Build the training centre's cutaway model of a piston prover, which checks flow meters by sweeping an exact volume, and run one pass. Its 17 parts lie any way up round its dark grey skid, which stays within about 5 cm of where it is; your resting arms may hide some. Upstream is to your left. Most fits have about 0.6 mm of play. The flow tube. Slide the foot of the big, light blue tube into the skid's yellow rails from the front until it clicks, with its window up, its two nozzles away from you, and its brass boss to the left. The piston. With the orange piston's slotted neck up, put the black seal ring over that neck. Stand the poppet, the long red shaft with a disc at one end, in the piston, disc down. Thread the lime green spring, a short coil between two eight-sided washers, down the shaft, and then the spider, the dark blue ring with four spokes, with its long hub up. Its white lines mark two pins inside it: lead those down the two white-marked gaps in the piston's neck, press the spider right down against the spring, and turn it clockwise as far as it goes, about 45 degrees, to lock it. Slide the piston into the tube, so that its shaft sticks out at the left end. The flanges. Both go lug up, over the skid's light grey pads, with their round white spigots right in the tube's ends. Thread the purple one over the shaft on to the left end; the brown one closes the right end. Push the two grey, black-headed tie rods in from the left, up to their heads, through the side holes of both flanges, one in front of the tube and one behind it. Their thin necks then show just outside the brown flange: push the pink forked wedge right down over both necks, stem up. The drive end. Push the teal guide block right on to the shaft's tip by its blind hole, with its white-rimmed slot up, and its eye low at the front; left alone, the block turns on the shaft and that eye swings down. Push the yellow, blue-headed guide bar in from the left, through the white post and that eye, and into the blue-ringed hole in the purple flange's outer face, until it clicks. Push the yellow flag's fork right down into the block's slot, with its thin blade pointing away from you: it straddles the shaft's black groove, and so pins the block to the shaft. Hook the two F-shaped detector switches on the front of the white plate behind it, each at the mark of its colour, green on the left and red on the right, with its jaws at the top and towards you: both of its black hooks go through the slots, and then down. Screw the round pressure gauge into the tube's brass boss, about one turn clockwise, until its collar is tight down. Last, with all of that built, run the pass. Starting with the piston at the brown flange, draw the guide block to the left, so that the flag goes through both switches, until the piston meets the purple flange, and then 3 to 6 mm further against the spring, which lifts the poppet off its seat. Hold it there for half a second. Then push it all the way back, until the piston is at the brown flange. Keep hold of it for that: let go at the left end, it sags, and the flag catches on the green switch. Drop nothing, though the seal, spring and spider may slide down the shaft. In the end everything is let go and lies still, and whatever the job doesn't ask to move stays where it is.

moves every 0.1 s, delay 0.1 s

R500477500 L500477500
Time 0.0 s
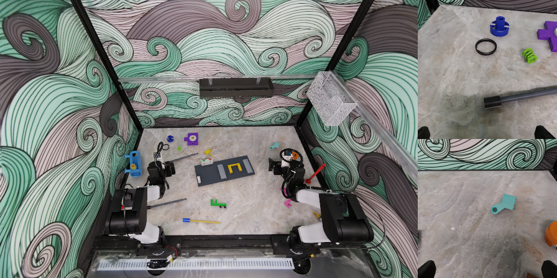C551 R591699378500538593600500500095 L429707378485550586598499517095

R500455499 L500455500
R501436498500500500474 L497435502500499501485
R502432497498500500474 L494428503499498501485
R505465481485500500487 L484456502488494503492
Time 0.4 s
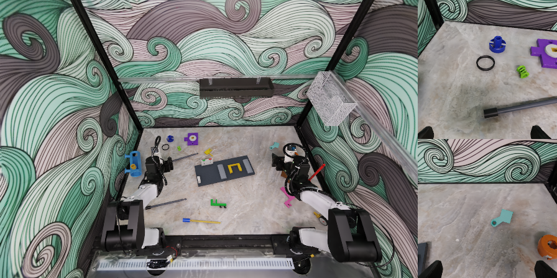C551 R591683378500534594600500500076 L429691380485546588599499517084

R508496467474500500500 L474485500477490505500
R509514457468500500500 L466505499471488506500
R508516453466499500500 L463514497468487507500
R507513452467498501500 L463519493468488508500
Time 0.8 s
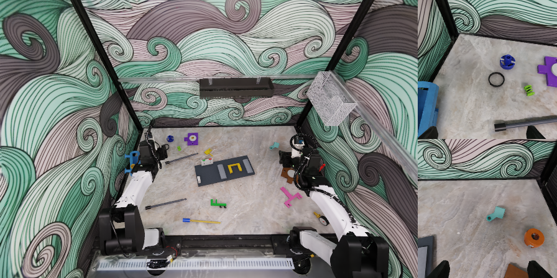C551 R594675372501549587600500499070 L423679384477555580597504525080

R507509451468498501500 L463518491469488509500
R506507450468498501500 L463521488470489510500
R505505449468497501500 L462523487471490510500
R502506461476497501500 L462527485471490510500
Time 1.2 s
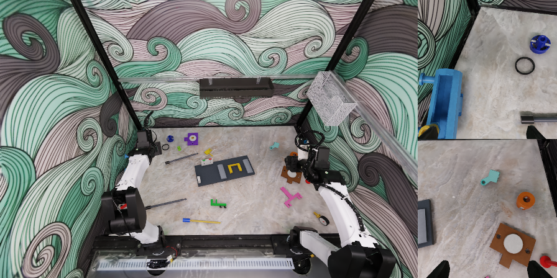C551 R598674360502571570600500498070 L413682386465572560593518533080

R499509473484498501500 L462529484471491510500
R496510482490498501500 L464531483472492509500
R496504490495498501500 L468530483474493509500
R497500495497498501500 L473524483478494508500
